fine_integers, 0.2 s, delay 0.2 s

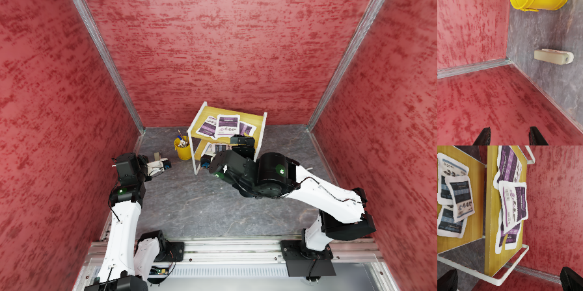R 225 -5 412, 91 7 -41, 42 -6 91, 88. L 302 368 246, 85 18 -49, -48 -10 -87, 32. Camera -128 53 863, 64 0 -77, -1 -100 -1
22460,-455,41208,15557,15298,10791,8786,30182,36782,24580,-16997,13813,-8038,3159

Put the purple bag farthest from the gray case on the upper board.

22578,447,41141,15753,15286,11064,8877,30190,36766,24598,-16992,13811,-8043,3234
